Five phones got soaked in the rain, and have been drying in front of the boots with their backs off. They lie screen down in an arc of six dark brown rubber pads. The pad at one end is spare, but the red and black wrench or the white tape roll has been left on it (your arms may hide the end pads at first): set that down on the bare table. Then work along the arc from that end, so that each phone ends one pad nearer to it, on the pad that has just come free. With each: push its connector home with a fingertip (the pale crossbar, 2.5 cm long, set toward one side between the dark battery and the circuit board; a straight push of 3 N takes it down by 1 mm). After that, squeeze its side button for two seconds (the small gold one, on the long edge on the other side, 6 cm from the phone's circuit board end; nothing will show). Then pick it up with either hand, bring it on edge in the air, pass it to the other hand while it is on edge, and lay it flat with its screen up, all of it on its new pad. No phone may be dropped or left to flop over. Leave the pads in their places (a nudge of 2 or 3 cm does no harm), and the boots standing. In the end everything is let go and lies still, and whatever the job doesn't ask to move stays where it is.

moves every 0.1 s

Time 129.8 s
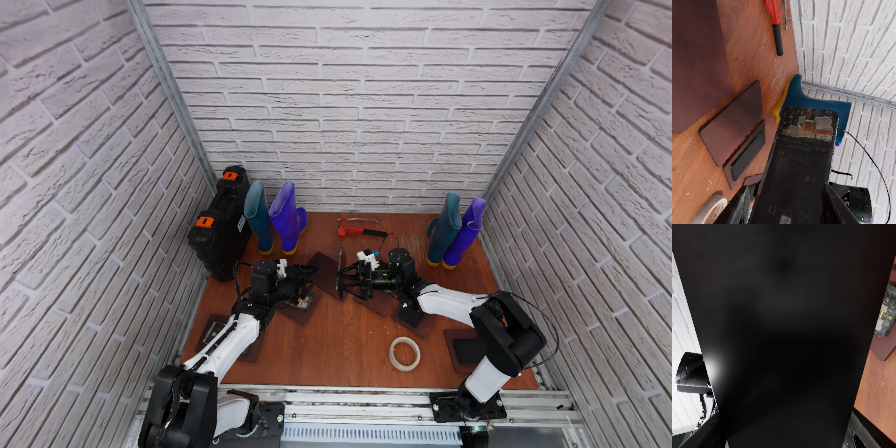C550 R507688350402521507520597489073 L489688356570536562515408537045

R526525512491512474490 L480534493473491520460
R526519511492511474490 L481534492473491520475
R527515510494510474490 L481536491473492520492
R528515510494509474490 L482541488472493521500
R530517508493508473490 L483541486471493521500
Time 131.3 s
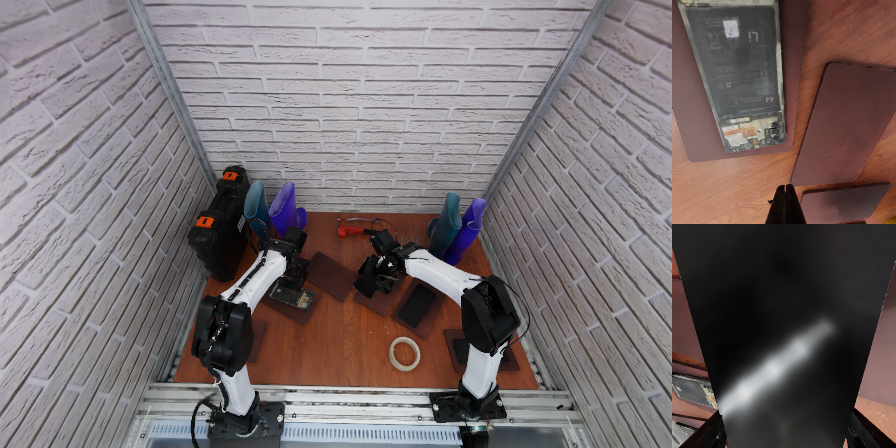C550 R532714363467594512581535453073 L474710359511598516536481591000

R536527495487502470490 L482517475479497515500
R531520492489501476490 L484512474484498512500
R526517489490500481490 L487508476487499509500
R521514489492500485490 L490507479489499507500
R518513491493500487490 L492507481490499506500
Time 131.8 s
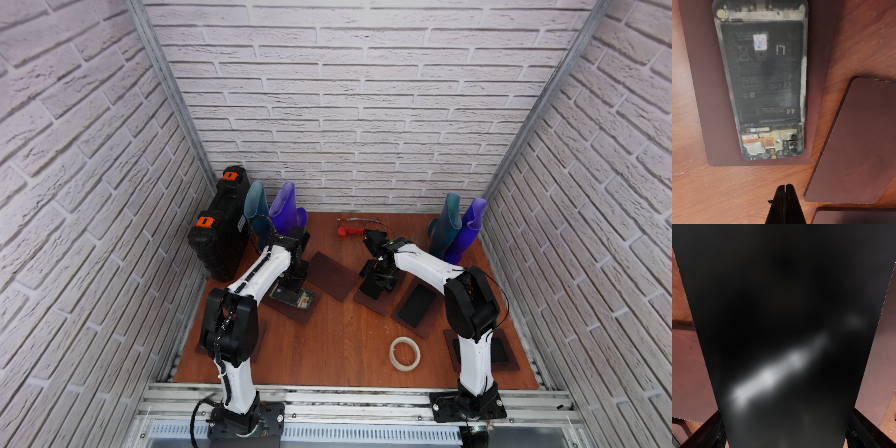C550 R537721364486599506585515450073 L472711357504600509535490593000

R516513491493499488490 L493507483491499505500
R514511491494499490490 L493507483491500505500
R513509492494499491490 L494506485492500505500
R513508492494500491490 L496504487493500504500
R513509492494500491490 L497502491496500502500
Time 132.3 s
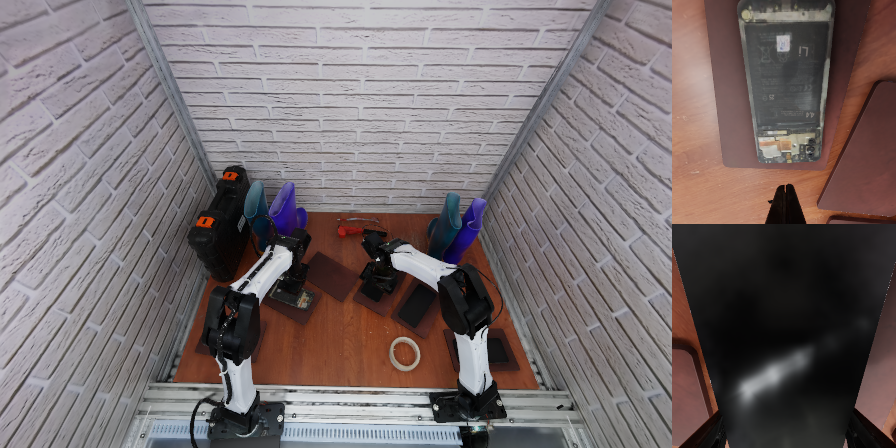C550 R539726364492600504586509450073 L470713354500600502535498594000

R512508492494500491490 L498500495
R512504491495500492490 L498500498
R511501491495500493490
R510500491495500493490
R510499491495500494490
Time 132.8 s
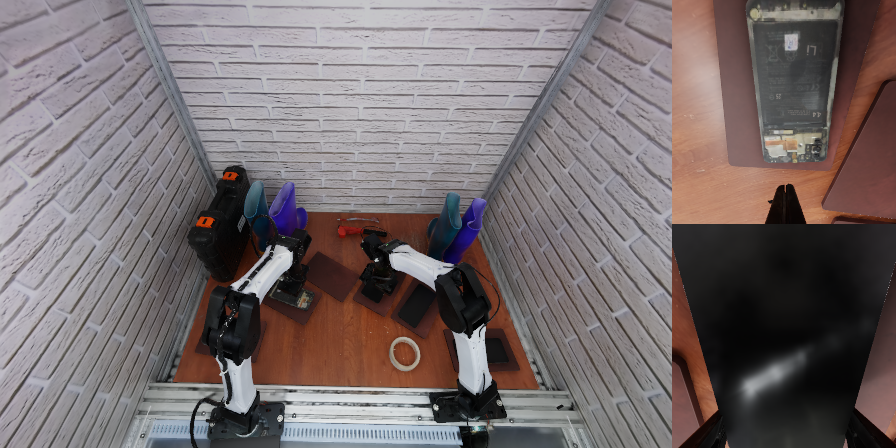C550 R540727365494600503586507450073 L470713353499600501535500594000

R510499491495500494490
R510500490495500494490
R509501490495500495490
R507502492496500496490
R504501494497500498490
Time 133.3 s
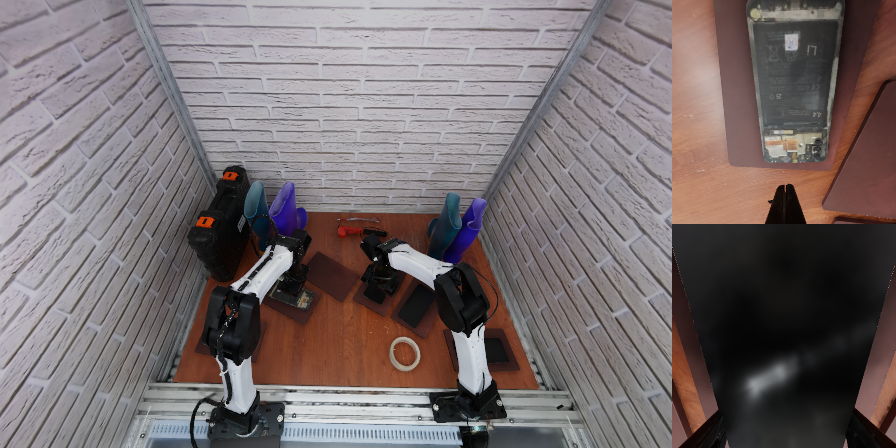C550 R542727363499600500587501450073 L470713353499600500535500594000

R502500497
hold
hold
L501498501
L501498501
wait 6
R499502501
R499506501
R498509501
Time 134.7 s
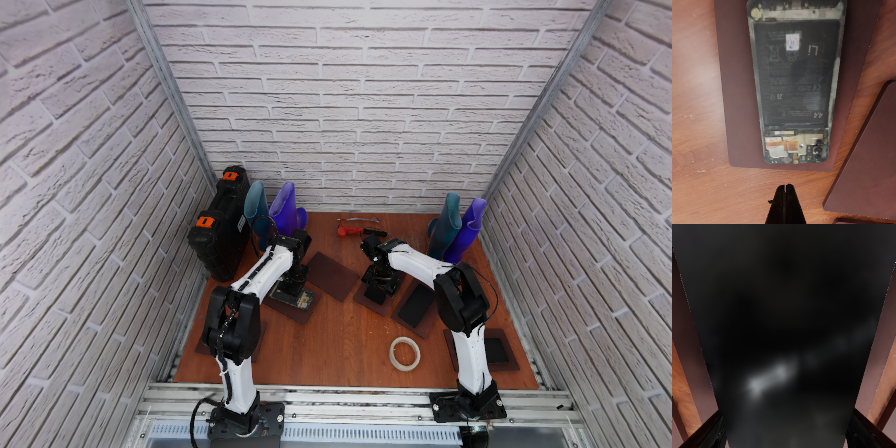C550 R542727363499600499587500450073 L470713353499600500535500594000

R499512500
R500515498
R501516496
R502515495
R503512494
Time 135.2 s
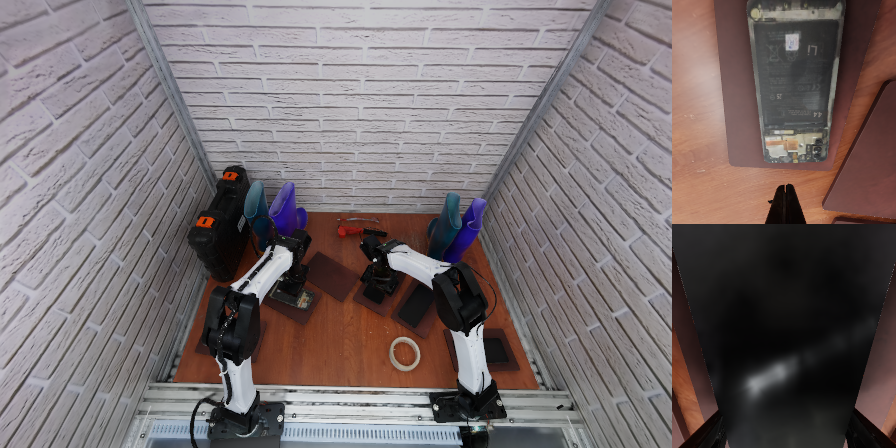C550 R541729364498600501587502450073 L470713353499600501535500594000

R503510494498500499514
R503510493498500499513
R503510493498500499511
R503508493497500498500
R502504496
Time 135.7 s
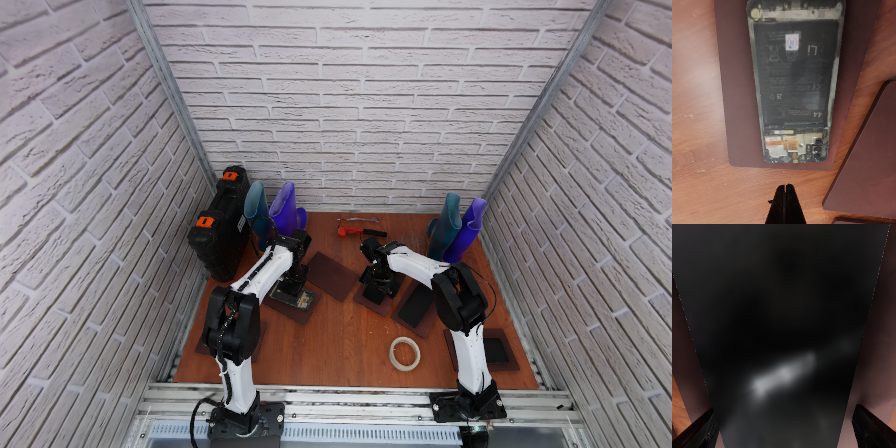C550 R542731363499600500587501450085 L470713353499600501535500594000

R501503497
R501495497499500499508 L500507499
R501488497499500499508 L500514498500499500500
R503475496498500499505 L500525497
R503465497 L500531496500498501500
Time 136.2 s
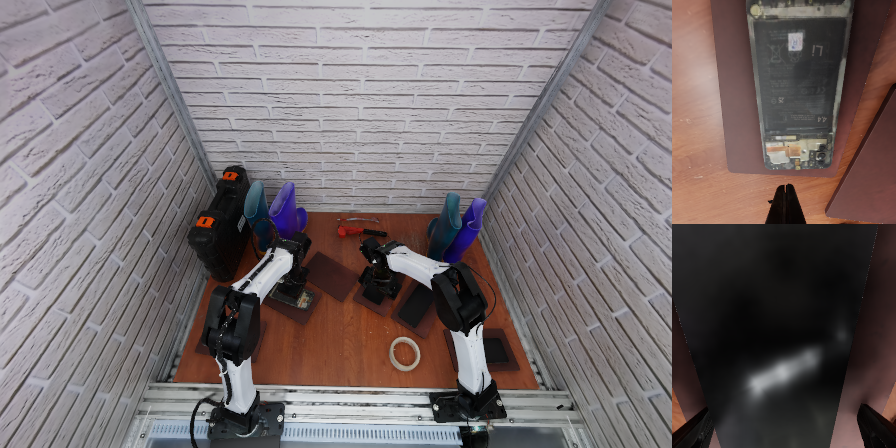C550 R542729362500600498587499451092 L470717352499600501535500594000

R501458501 L500531498
R500458502 L501528501
R502466500 L501520503
R502473500 L501520502
R501478501 L500521500
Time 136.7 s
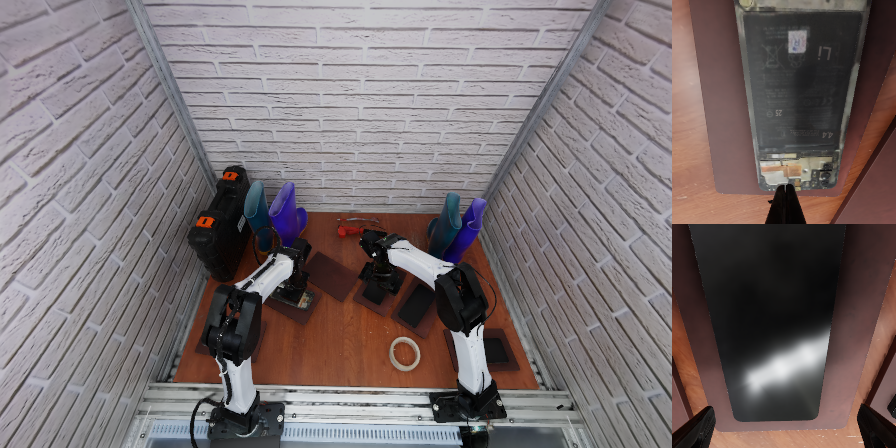C550 R542723362501600496587497451092 L470722352500600503534497594000

R500480502503500502500 L499524497
R499480504504500502500 L499524497497499502500
R499481504504500502500 L499523496497499502500
R499487504503500502500 L499524496496499502500
R500495502 L498525495496499502500
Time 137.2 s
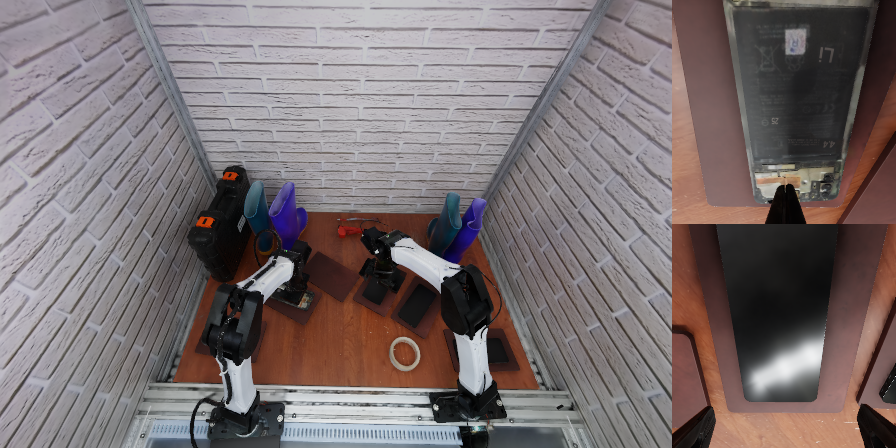C550 R542717362499600500587501451092 L470726353501600505534495594000

R501502500 L498525495496499502500
R501504500 L498522494496499502500
R501503500 L498519495496499502500
R501503500 L498517495496499502500
R501503500 L498517494496499502500
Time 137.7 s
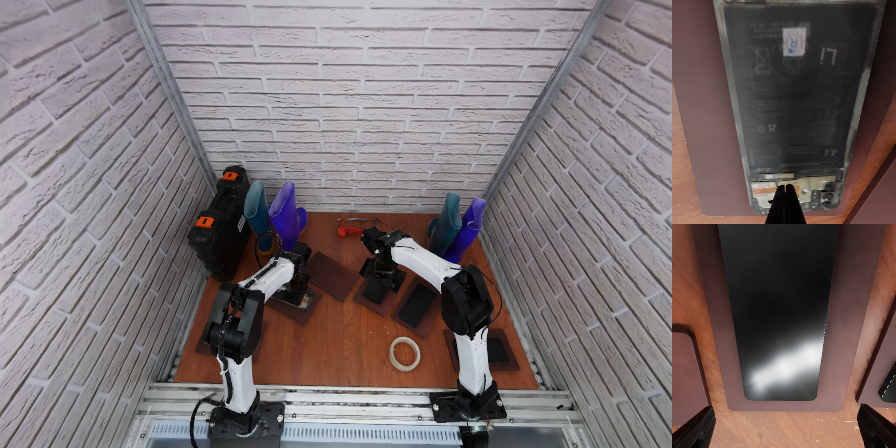C550 R542717362499600500587501451092 L471727353501600506534494594000

R500503500 L498517494495499502500
R500503499 L498517493495499503500
R500503499 L498514494496499502500
R500503500 L498508496
R500503500 L499504497
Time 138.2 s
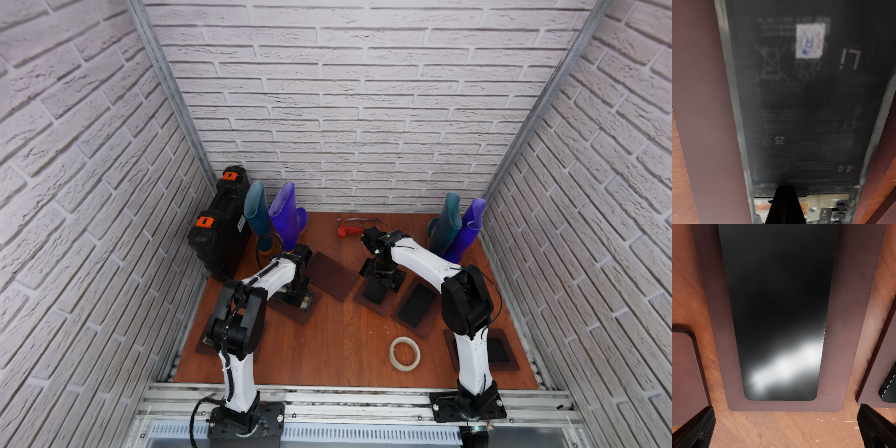C550 R542717362499600500587501451092 L470731352500600503533498594000

R500503500 L499504497
R500503500 L499503497
R500503500 L499503497
R500503500 L499503497
R500503500 L499503497
R500503500 L499503497
R500503500 L499503497
R500502499 L499503497
L499503497
L499503497
L499503497
L499493497
L499483497
L499480498499501501540
L498477499499501501540
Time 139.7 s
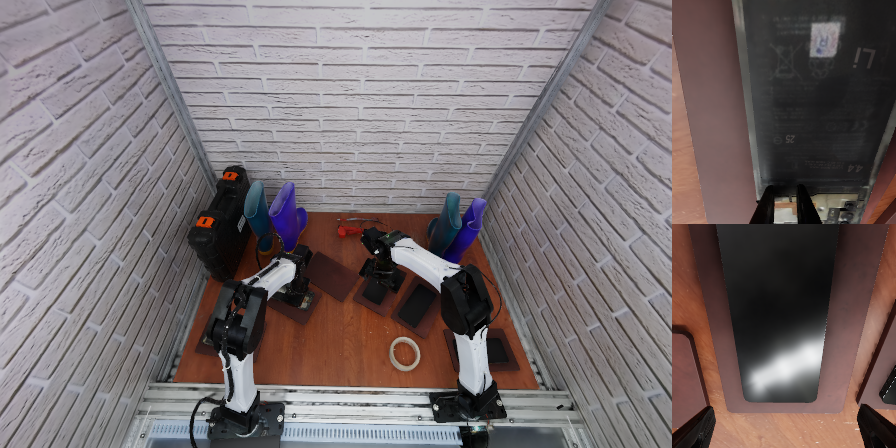C550 R542718362499600499587500451092 L470730351499600500533500594026

L498476506501501500540
L497477512502501500540
L497481511502501499540
L497485511502501500528
L496489510501501500512
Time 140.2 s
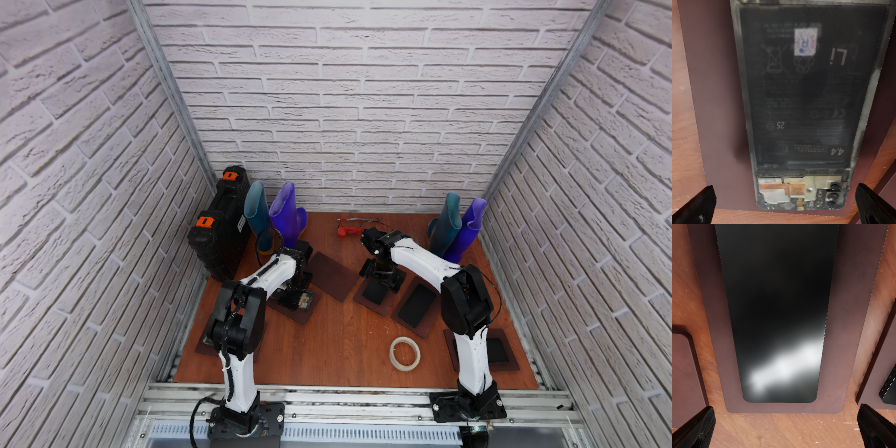C550 R542718362499600499587500451092 L470727352499600500533500594091

L495490511501501500505
L494493512
L493495512
L494496510
L496494510
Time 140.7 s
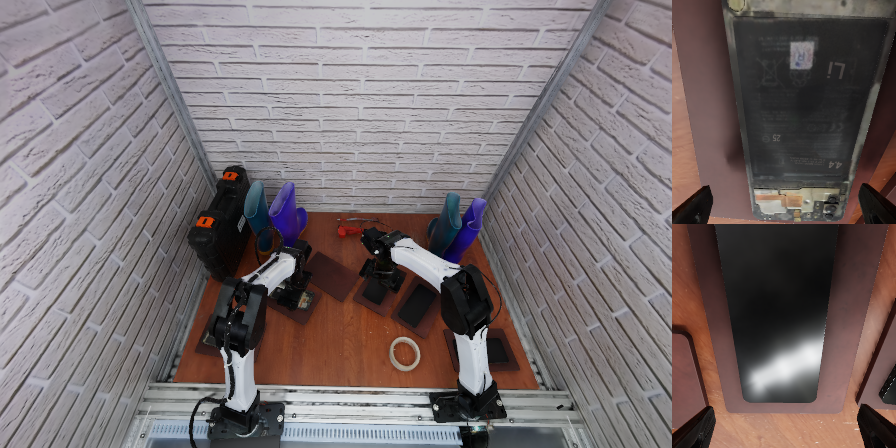C550 R542718362499600499587500451092 L469728353498600499533502595093

L497491510503502499500
L498490510503502499500
L498490510503501499500
L498490510503501499500
L498491508503501499500
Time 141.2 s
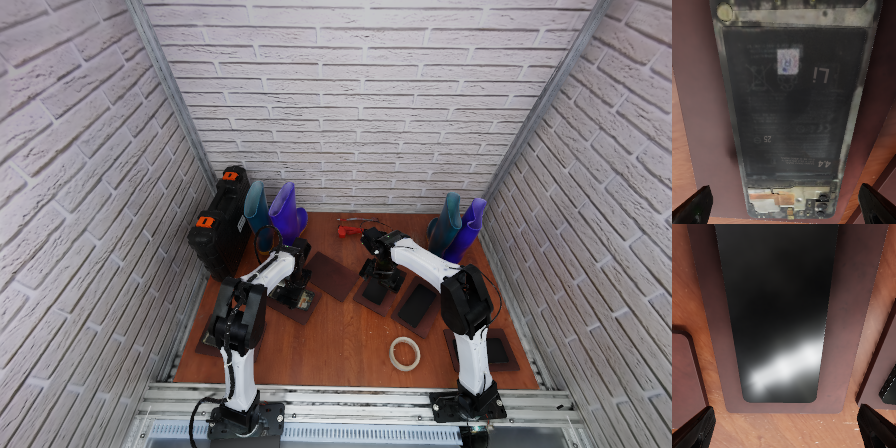C550 R542718362499600499587500451092 L469727355498600500533500594093

L498494504
L499497501
L500497500
L501497500
L501497500
L501497500
L501497500
L501497500
L501497501
L501497501
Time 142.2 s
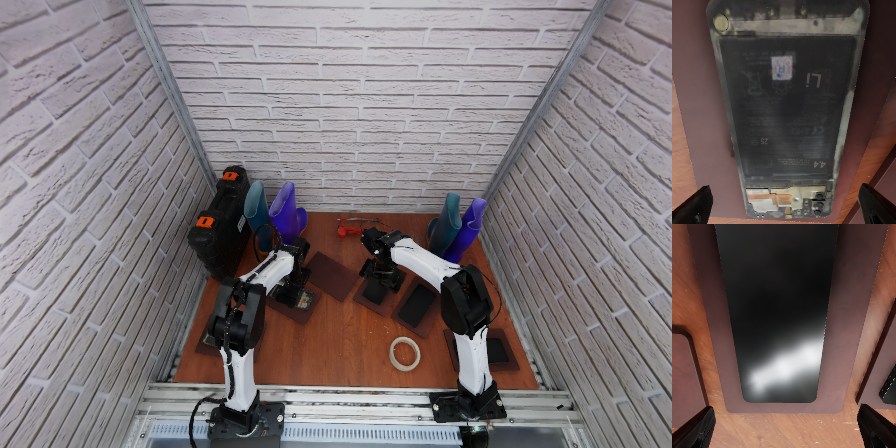C550 R542718362499600499587500451092 L468726356499600501534500594093

L501498501
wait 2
L500501500
L499504500
L499508500
L499511500
L499514499
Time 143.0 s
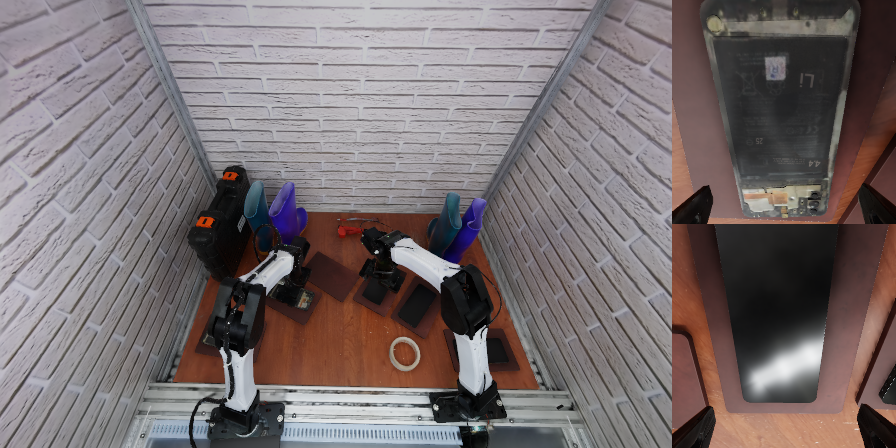C550 R542718362499600499587500451092 L469727357499600502534498594093

L499516498
L499517498
L499516499
L499515498
L499513497
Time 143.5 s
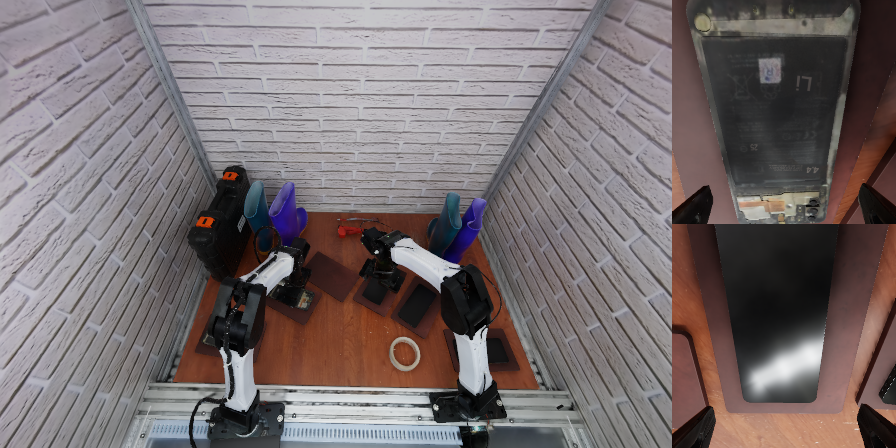C550 R542718362499600499587500451092 L469728357499600504534497594093

L498513496
L498513496
L498513496
L498512496
L499510497
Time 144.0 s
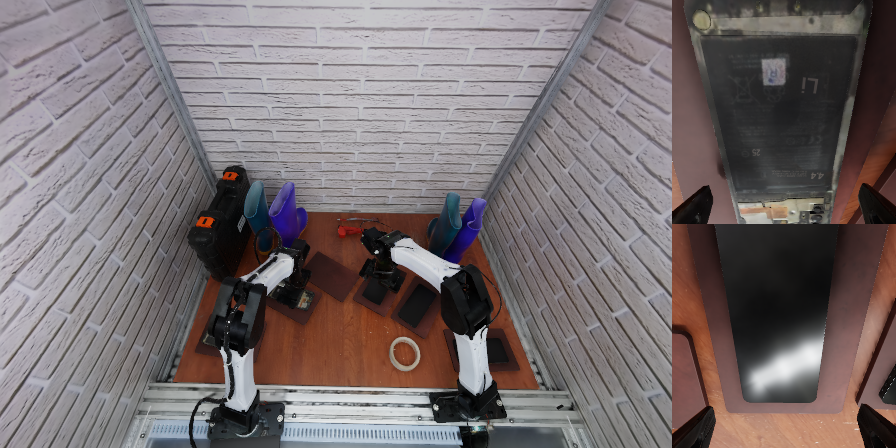C550 R542718362499600499587500451092 L469729356499600503534497594093

L499508498
L499505499
hold
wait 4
L500493500
L500487500
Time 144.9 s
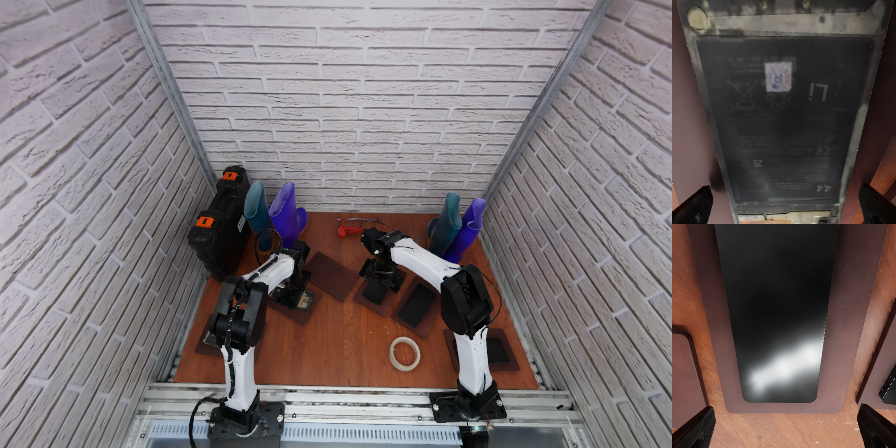C550 R542718362499600499587500451092 L468731356499600502534499594093

L500486500
L500485501
L500490502
L500494503
L501496503
L501499503
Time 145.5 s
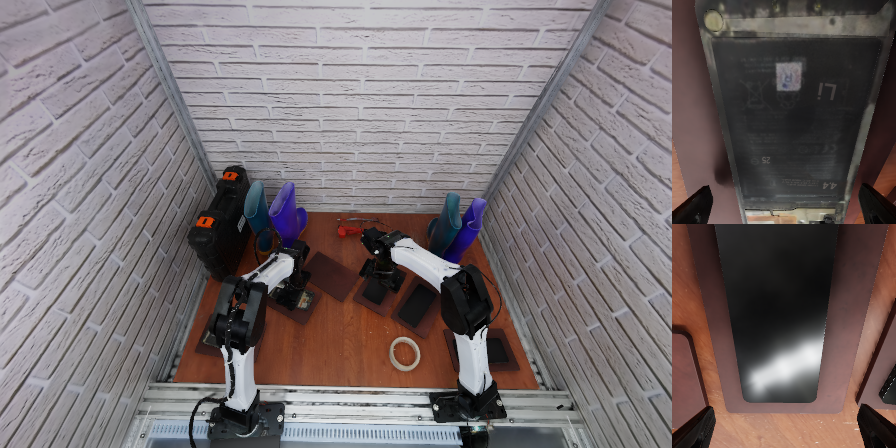C550 R542718362499600499587500451092 L468730355499600500534500594093

L501502503
L501503502
L501503502
L501501502
L501500502
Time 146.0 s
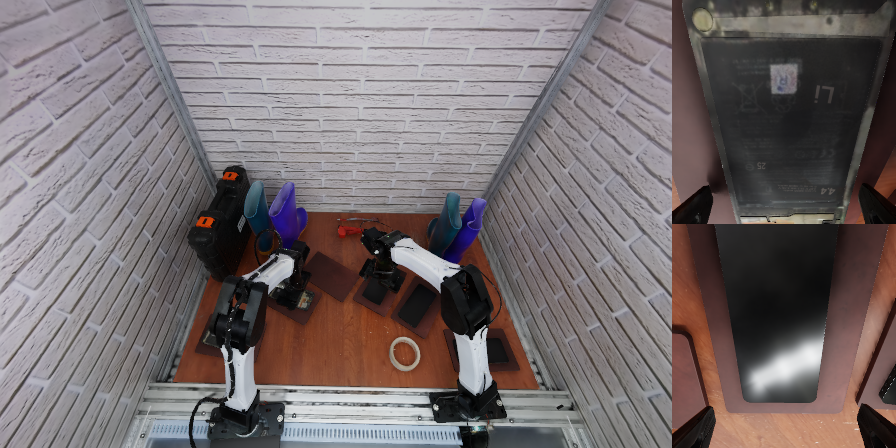C550 R542718362499600499587500451092 L468731356499600501534499594093

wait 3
L500494500
L500487501
L501487501
L501486502
L501491503
L501495503
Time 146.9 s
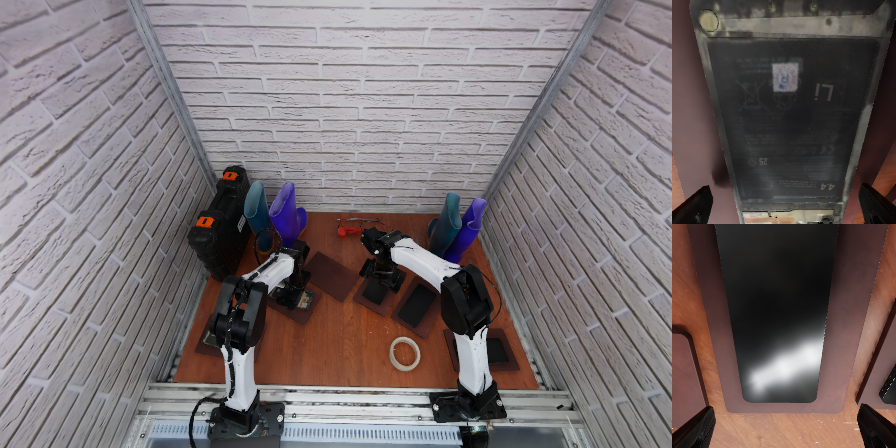C550 R542718362499600499587500451092 L468731356499600500534500594093

L501497503
L501500503
L501503503
L501505502
L501505501
L500503500
hold
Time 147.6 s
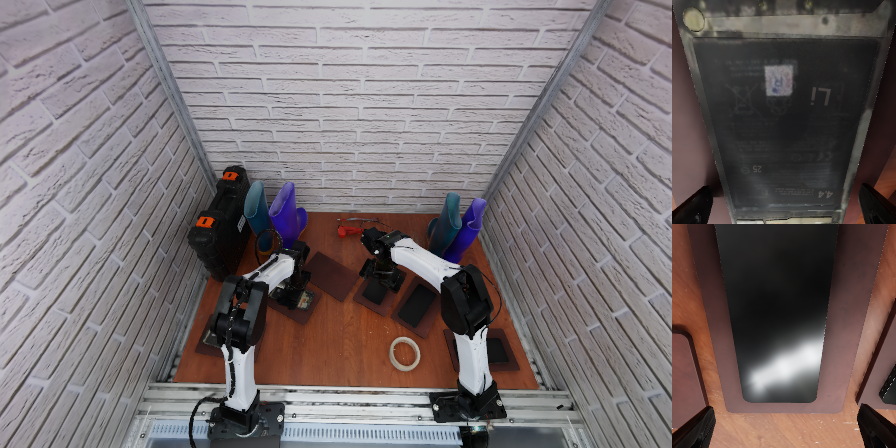C550 R542718362499600499587500451092 L468732356499600501534499594093

hold
hold
hold
L500498500499500500467
L500495500499500500467
L500495500500500500482
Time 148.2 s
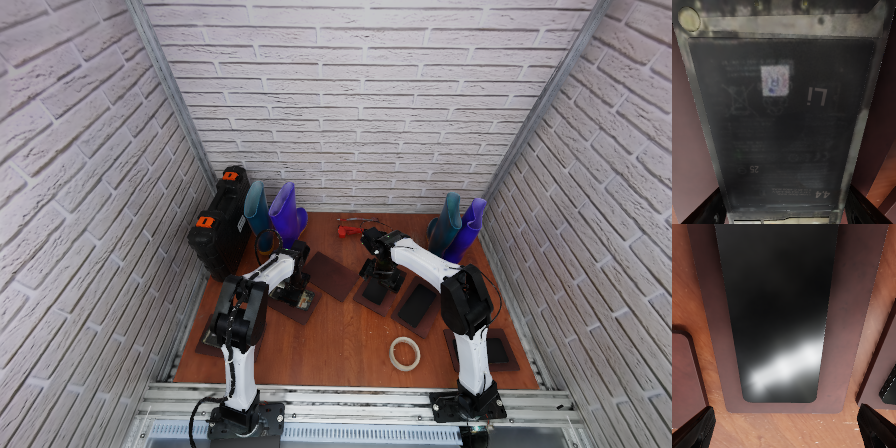C550 R542718362499600499587500451092 L468732357499600502534498594073

L500495499499500500488
L500495499499500500488
L500495499499500500488
L500495499
L500495499
L500495499
L500496500
L501496502
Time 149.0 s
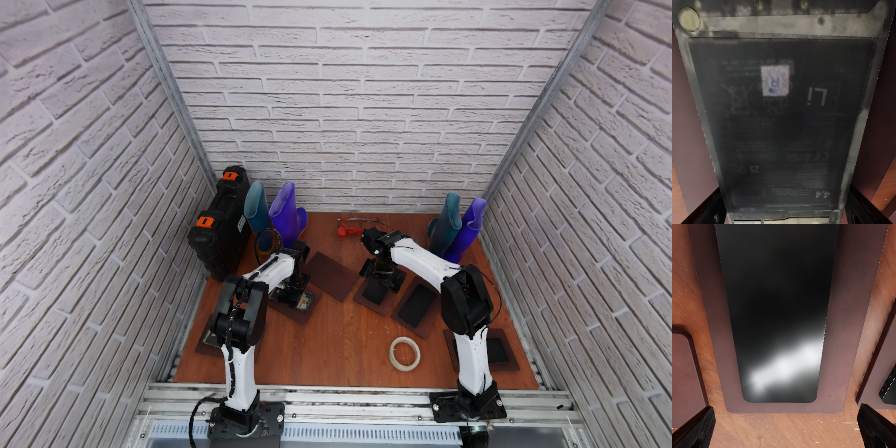C550 R542718362499600499587500451092 L468731355498600500534501594073

L502497504
L501498504
L501499503
L501499502
L501499502
L501499502
L501499502
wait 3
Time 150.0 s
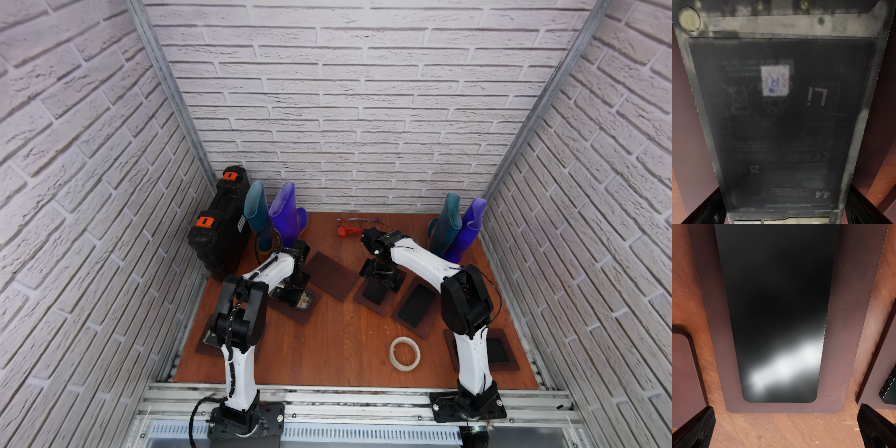C550 R542718362499600499587500451092 L468731356499600500534500594073

hold
hold
hold
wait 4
L500500500500500500522
L500500500500500500522
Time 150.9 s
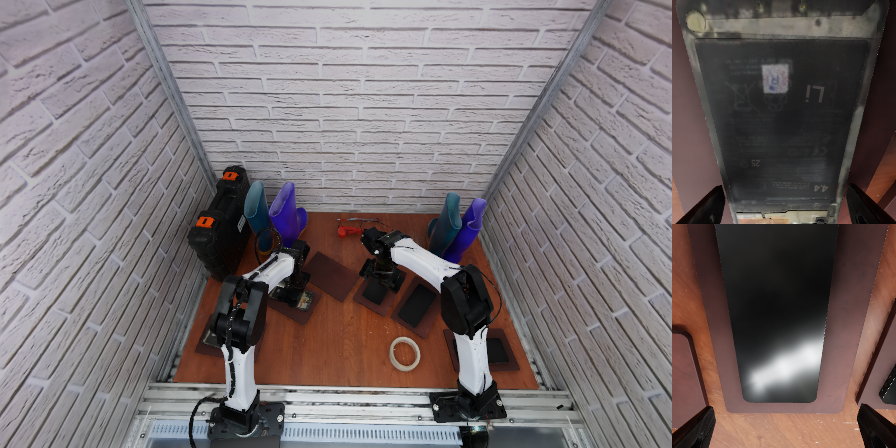C550 R542718362499600499587500451092 L468731356499600501534499594085

L500500500500500500516
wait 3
L499493498
L499486498
L495486500
L490488502
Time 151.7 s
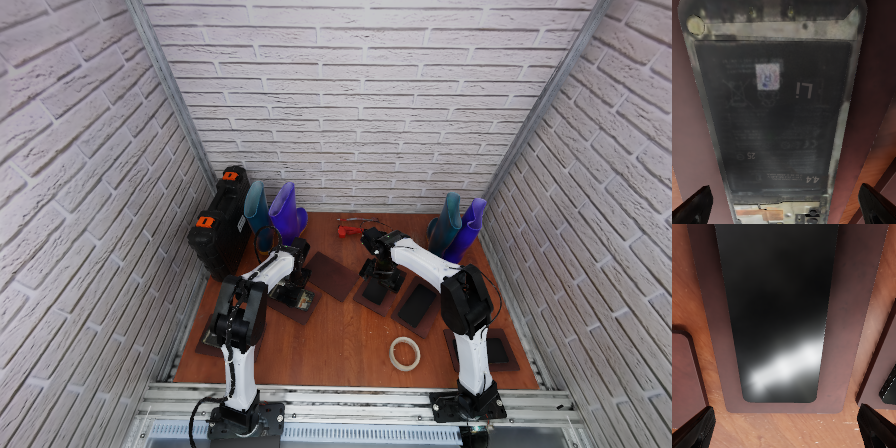C550 R542718362499600499587500451092 L468729357499600501534499594093

L483492502
L478495503
L476496504
L478496504
L485497502
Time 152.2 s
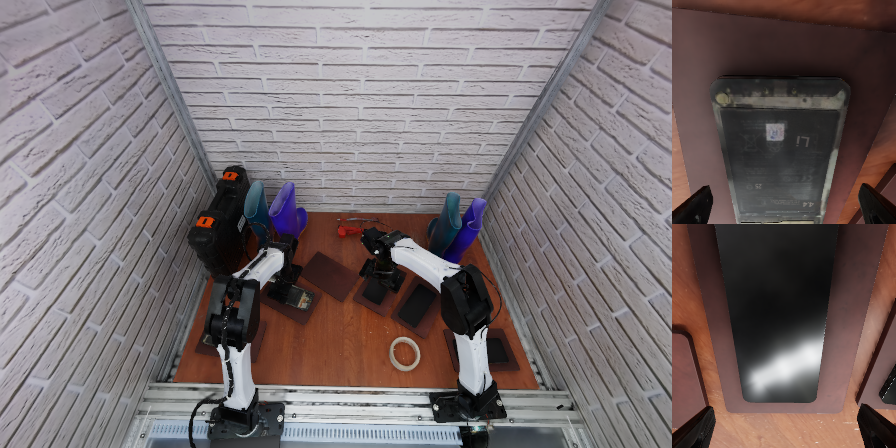C550 R542718362499600499587500451092 L460728360499600502531498595093

L488498501499503500500
L489499500498503500500
L491500500
L493504499
L497508497
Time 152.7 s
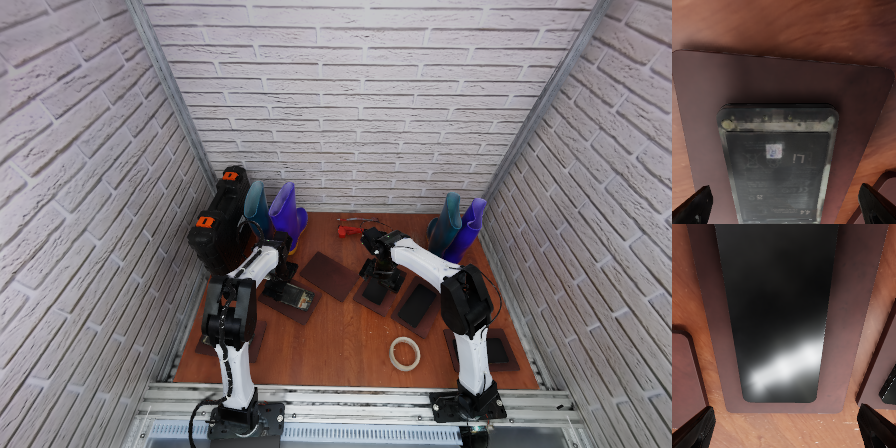C550 R542718362499600499587500451092 L456727362499600503532497595093

L499511495497502500500
L499514495
L499516495
L499518494497501500500
L499518493496501500500
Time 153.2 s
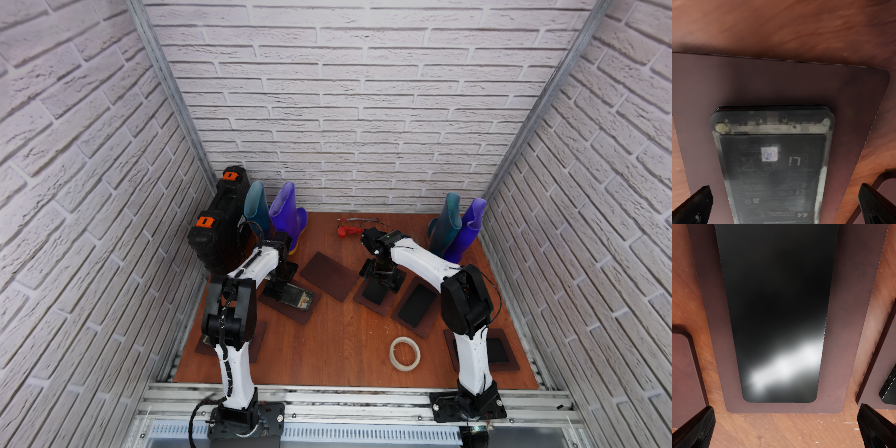C550 R542718362499600499587500451092 L457727362499600504533496594093

L499516493496501500500
L499515494496501500500
L499514493496501500500
L499514493496501501500
L498514492496501501500
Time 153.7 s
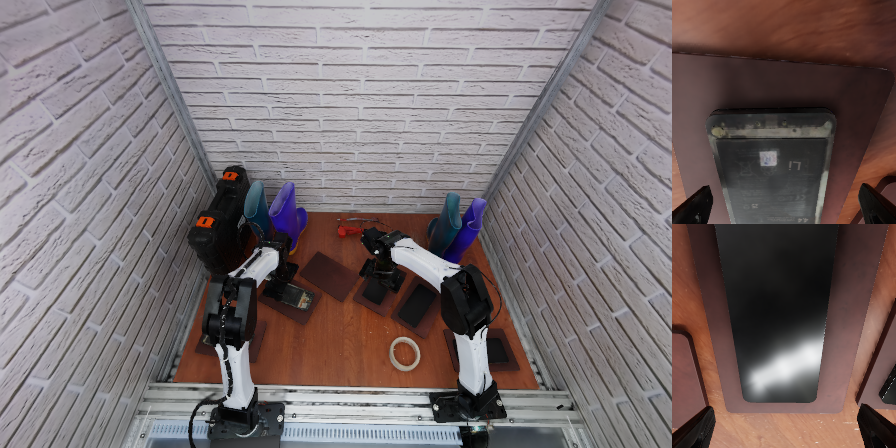C550 R542718362499600499587500451092 L457729362500600504533497594093

L498512493496501501500
L499507495
L499502499
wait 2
L499493500
L499487500
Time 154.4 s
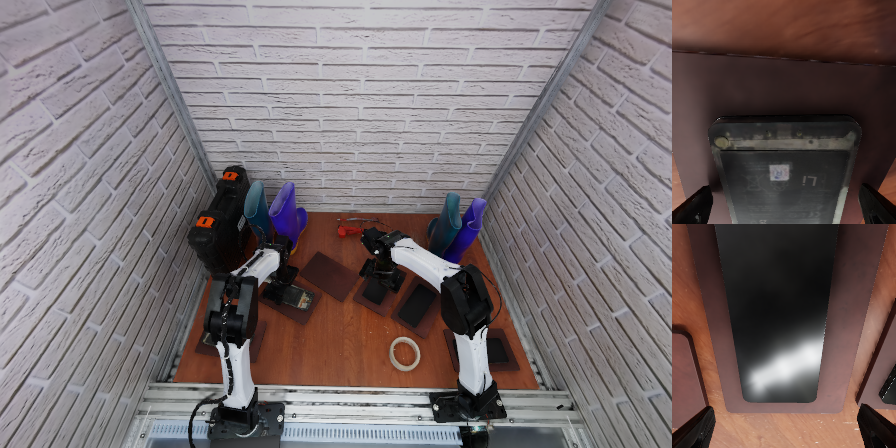C550 R542718362499600499587500451092 L456731360499600501534500594093

L499487499
L499487500
L499490502
L499493503
L499495504
L499498504
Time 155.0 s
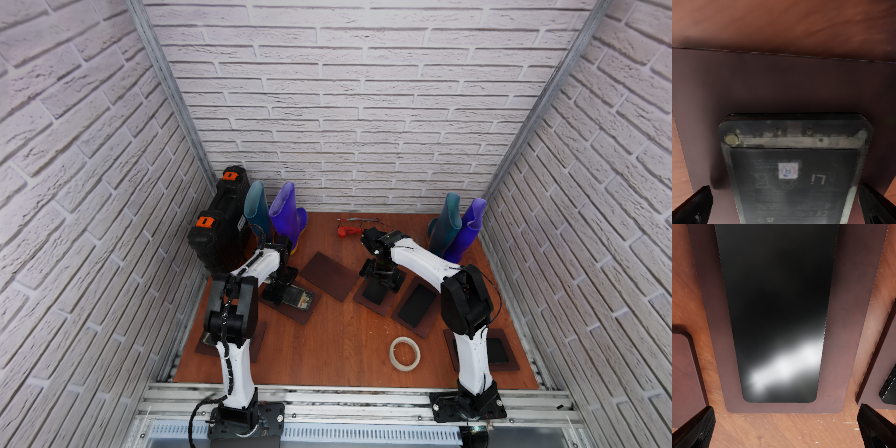C550 R542718362499600499587500451092 L456731359499600499534501594093

L499501504
L499503503
L499502502
hold
L499500502
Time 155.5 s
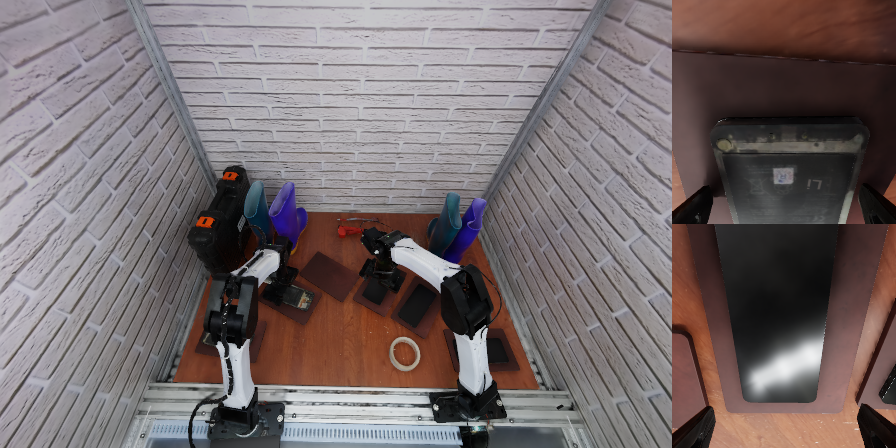C550 R542718362499600499587500451092 L456732360499600500535500594093

hold
hold
hold
hold
L499500500500500500467
L500500500500500500467
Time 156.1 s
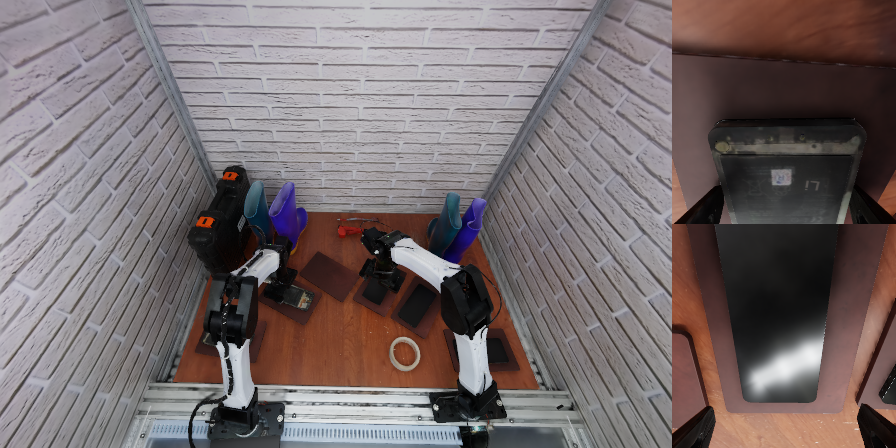C550 R542718362499600499587500451093 L456732360499600501534499594076

L500500500500500500482
L499500498499500500488
L500500499499500500488
L500500499499500500488
R498499500501500502500 L500492499
R495497500501500505500 L500485499
R488492500503500511500 L504473499505500495490
R482485501506500518500 L508462501512501490490
